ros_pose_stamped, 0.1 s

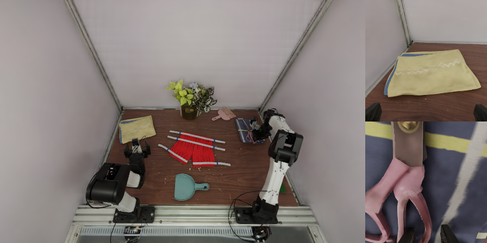R 452 -450 20, 5 1 -100, 22 -98 0, 25. L 351 341 117, 94 31 -16, 29 -95 -11, 95. Camera -98 64 895, 63 0 -78, 0 -100 0
right_pose: {position: {x: 0.4521, y: -0.4497, z: 0.0199}, orientation: {x: -0.994, y: -0.110, z: -0.024, w: 0.003}}
right_gripper: {position: 0.0248}
left_pose: {position: {x: 0.3511, y: 0.3407, z: 0.1168}, orientation: {x: -0.758, y: -0.079, z: -0.633, w: 0.136}}
left_gripper: {position: 0.0948}

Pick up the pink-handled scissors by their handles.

right_pose: {position: {x: 0.4549, y: -0.4498, z: 0.0203}, orientation: {x: -0.993, y: -0.114, z: -0.036, w: 0.007}}
right_gripper: {position: 0.0000}
